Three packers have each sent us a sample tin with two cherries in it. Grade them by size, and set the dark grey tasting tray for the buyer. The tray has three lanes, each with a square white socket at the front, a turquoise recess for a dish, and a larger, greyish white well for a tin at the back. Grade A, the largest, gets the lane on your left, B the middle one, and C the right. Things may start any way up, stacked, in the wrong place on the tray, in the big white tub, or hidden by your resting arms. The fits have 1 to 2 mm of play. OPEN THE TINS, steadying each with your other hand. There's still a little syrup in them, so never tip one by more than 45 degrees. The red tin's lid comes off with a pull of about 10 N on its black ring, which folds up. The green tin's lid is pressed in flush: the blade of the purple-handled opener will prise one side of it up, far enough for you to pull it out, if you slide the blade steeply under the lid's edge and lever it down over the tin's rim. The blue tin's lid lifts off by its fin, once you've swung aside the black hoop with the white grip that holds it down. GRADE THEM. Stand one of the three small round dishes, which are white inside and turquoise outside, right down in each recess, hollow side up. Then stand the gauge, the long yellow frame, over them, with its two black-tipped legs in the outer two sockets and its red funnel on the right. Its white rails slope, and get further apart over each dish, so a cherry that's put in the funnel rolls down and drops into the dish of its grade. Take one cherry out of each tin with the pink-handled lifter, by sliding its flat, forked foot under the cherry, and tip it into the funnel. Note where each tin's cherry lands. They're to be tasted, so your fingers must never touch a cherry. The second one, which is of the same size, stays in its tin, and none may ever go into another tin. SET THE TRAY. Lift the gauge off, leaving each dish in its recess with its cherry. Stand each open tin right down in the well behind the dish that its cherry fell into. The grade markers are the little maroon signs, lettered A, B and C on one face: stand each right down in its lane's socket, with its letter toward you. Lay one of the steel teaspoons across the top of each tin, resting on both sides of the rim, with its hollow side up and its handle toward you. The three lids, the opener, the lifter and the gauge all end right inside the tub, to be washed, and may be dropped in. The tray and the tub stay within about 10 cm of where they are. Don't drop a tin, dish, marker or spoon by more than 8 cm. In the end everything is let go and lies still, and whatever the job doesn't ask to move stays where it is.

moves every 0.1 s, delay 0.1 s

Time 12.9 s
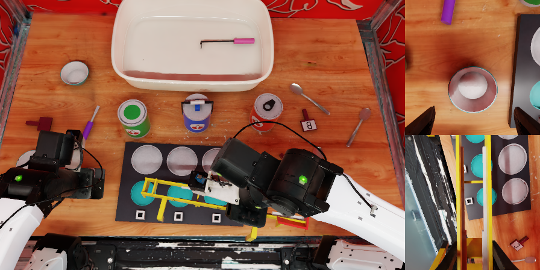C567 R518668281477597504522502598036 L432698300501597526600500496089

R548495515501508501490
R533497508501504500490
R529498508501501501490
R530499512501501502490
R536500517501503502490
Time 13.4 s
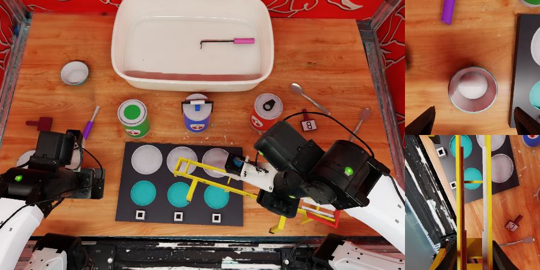C567 R534667286478597508535501594036 L432698300501597526600500496089

R535500520502502502490
R531500520502500503490
R528501521502499503490
R525501526502499503490
R521503530502499503490
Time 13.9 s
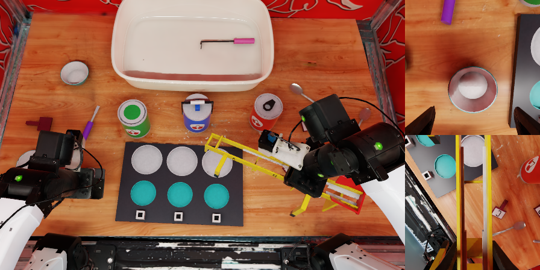C567 R551669297480597510548501588036 L432698300501597526600500496089

R519503535502500503490
R510498527504498503490
R508494530506498504490
R508491535507500504490
R510492541506502504490
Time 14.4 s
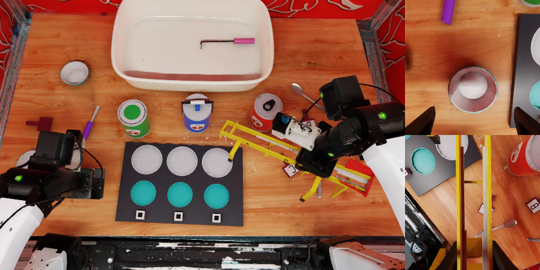C567 R558674306481598507551504586036 L432698300501597526600500496089

R508493534506501503490
R504493529506499503490
R503491525506498503490
R502490525505498503490
R503491523505499503490
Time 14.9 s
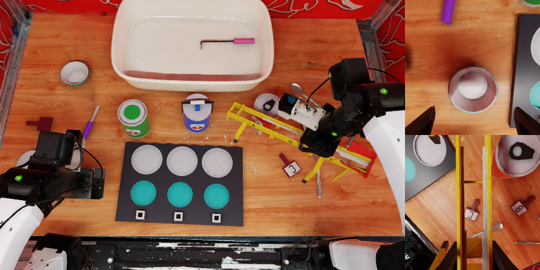C567 R563676318481598509555503584036 L432698300501597526600500496089

R502491519505498503490
R501491515505498503490
R500490514505498503490
R500490514505498503490
R500490514504499503490
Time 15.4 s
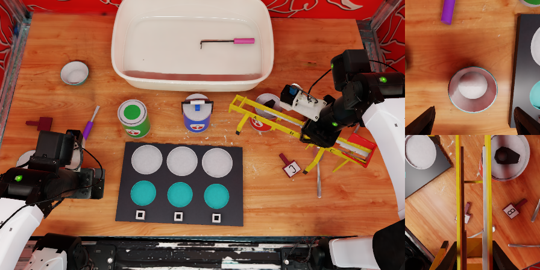C567 R564677324481598509555503584036 L432698300501597526600500496089

R501490514504499503490
R500489511504499503490
R499489508504499503490
R498488505504498503490
R498488505504498503490
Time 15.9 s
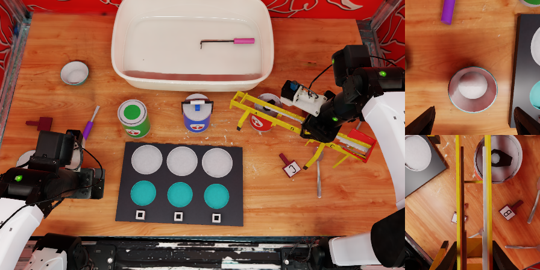C567 R565677327481598510555503583036 L432698300501597526600500496089

R498489505504498503490
R498489504504499503490
R498491503503499502490
R499494501
R499495500
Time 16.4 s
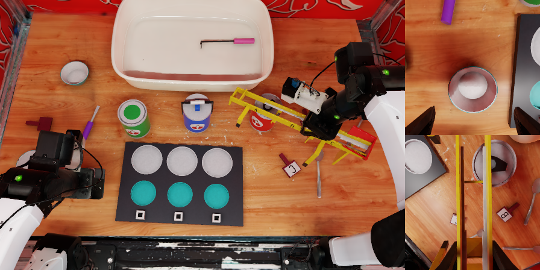C567 R565675328479597512554502584036 L432698300501597526600500496089

R500497499
R501498498
R501498498
R500498499
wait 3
L500505500
L500510501499499500500
L500513502
L500513504500499500500
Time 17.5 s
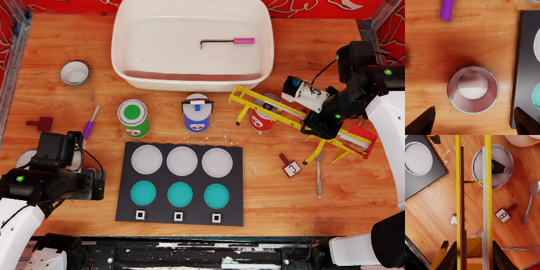C567 R565674329478597513554501584036 L432700299501597525600500496089

L500509505
L500504505
L501500505
L501498504
L500499503
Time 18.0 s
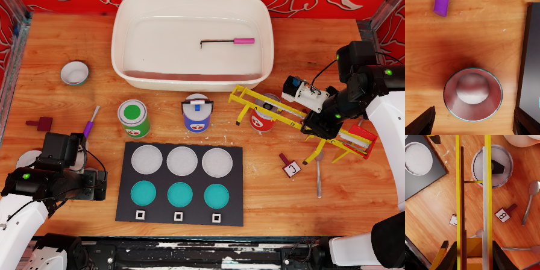C567 R565674329478597513554501584036 L432703299501597523600500496089

L500499502
L500503503
L500507503
L500510503
L500510503
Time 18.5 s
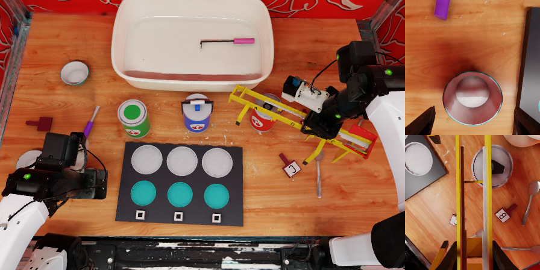C567 R565674329478597513554501584036 L432704300501597525600500497089

L500507503
L500507504
L500508503
L500509503
L500506502
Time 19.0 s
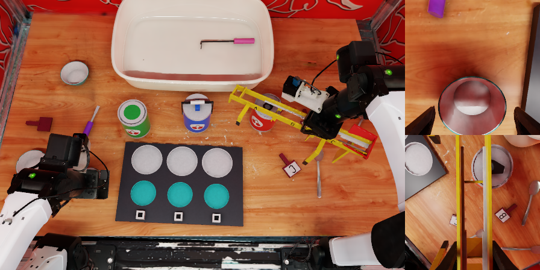C567 R565674329478597513554501584036 L432708301501597524600500497089

L500503502
L500501502
hold
hold
hold
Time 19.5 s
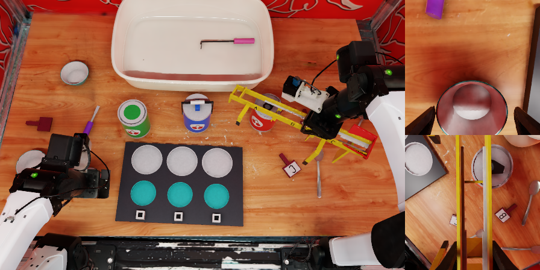C567 R565674329478597513554501584036 L432708302501597525600500497089

hold
hold
L499500499499500500460
L499500499499500500460
L499500499499500500460
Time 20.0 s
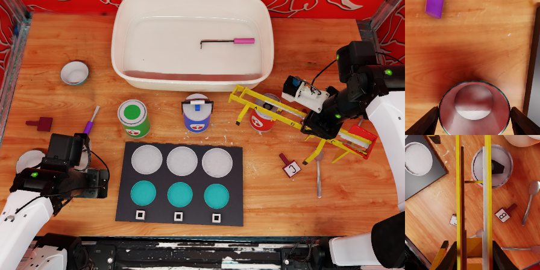C567 R565674329478597513554501584036 L432709302501597525600500497081

L499500499499500500460
L499500499499500500460
L500487499
L501474499
L517465499
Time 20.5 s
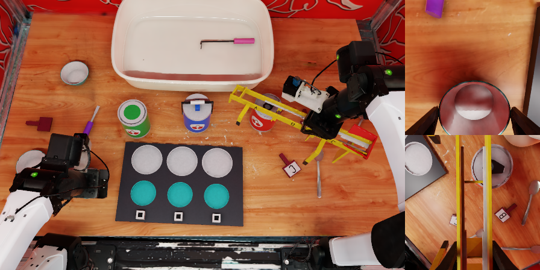C567 R565674329478597513554501584036 L432709302501597524600500497081

L533460501
L543469498
L540478495499495501490
L531486495499492502490
L531487497501492502490
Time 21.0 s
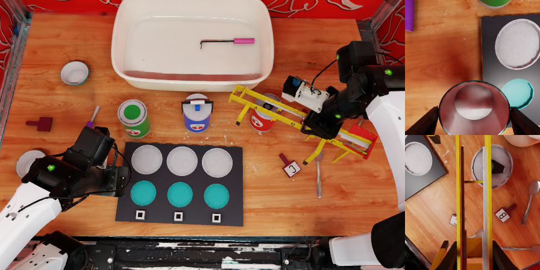C567 R565674329478597513554501584036 L447698301504597523600498491081

L534486500502493502490
L538486502503494501490
L525488504503494501490
L525489504503494500490
L530490503504495500490
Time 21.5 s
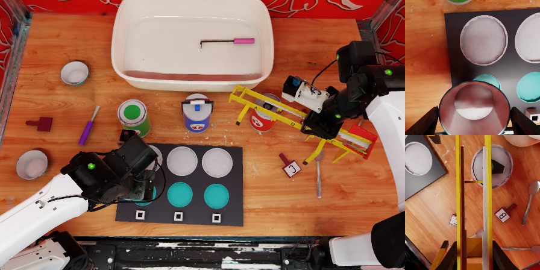C567 R565674329478597513554501584036 L461696298502598521600499493081

L541489502504498501490
L530490503504498500490
L530490505504497500490
L532491504504497500490
L542492502503498500490
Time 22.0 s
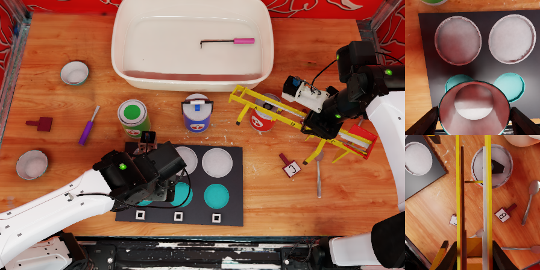C567 R565674329478597513554501584036 L473695297502598522600500493081

L530493502503498500490
L530494503504498500490
L533495502504498500490
L542496501504499501490
L531495501503498500490
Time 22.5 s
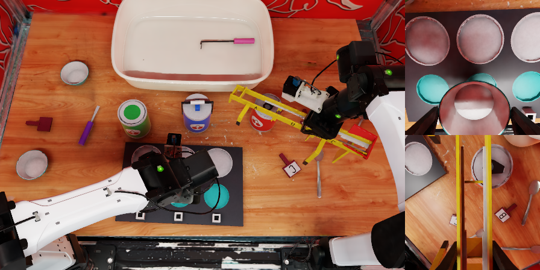C567 R565674329478597513554501584036 L489696296502598522600500493081

L530497502503498500490
L532498501503498500490
L538500500503498501490
L528500499503499501490
L521501500503498501490
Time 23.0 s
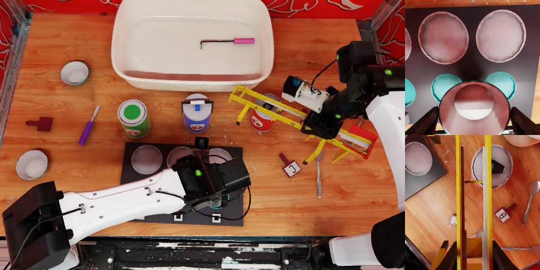C567 R565674329478597513554501584036 L502697295503597522600499493081

L517502501503498501490
L519503501503499501490
L518503500503500501490
L513500501503500501490
L510500503504500501490
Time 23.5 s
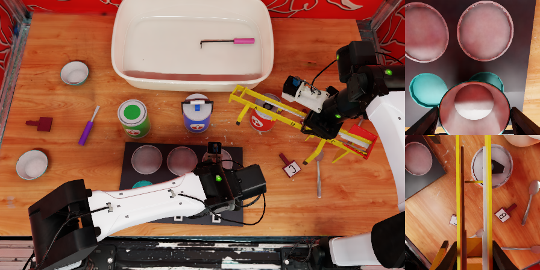C567 R565674329478597513554501584036 L510701293502598522600500494081

L508501503504500501490
L507503503503500501490
L507503502503500501490
L508503503503500500490
L508503502503500500490
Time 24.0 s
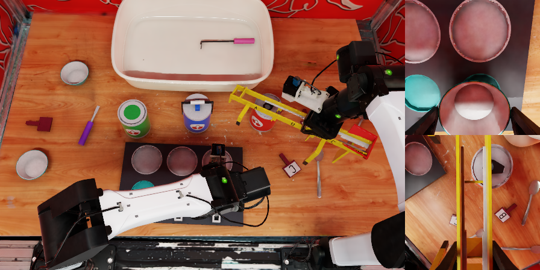C567 R565674329478597513554501584036 L512704293501597522600500494081

L507501502503500501490
L504500502503500501490
L503497502503500501490
L503496503503500501490
L502496502503501501490
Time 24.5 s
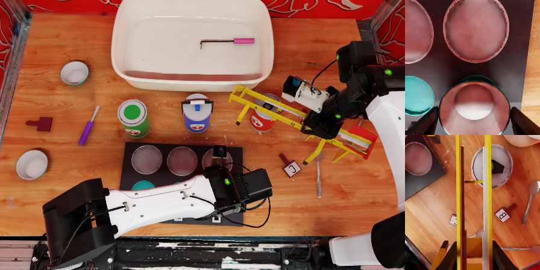C567 R565674329478597513554501584036 L513705293502597522600499495081

L502496502503501501490
L501496502
L501497502
L499499501
L498501500
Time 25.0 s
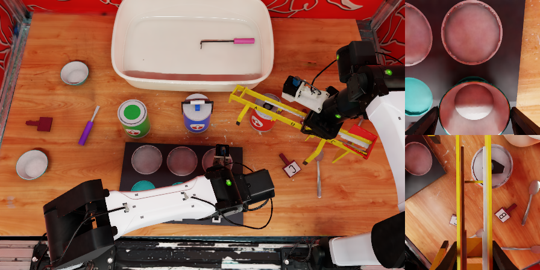C567 R565674329478597513554501584036 L515704294503597525600499494081

L498501499
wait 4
L500503500
L500506500
L499506500
L498505499
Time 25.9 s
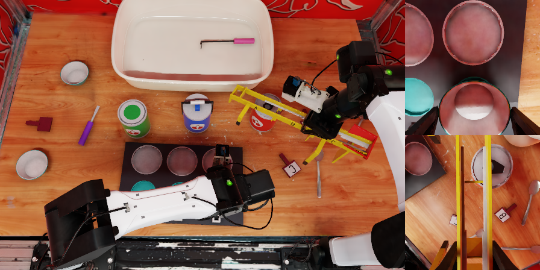C567 R565674329478597513554501584036 L514705294502597525600500494081

L498505500
L498505499
L498505499
L498505499
L498505499
L499505500
L500504500
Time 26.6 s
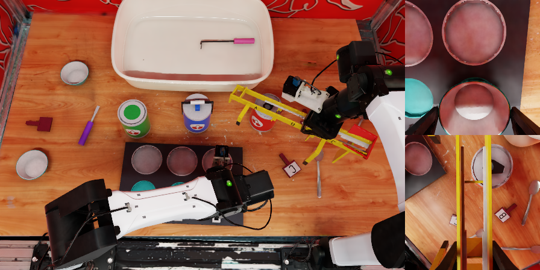C567 R565674329478597513554501584036 L514705294501597525600500494081

L500504500
L500506500
L499508500
L500507500
L499505500
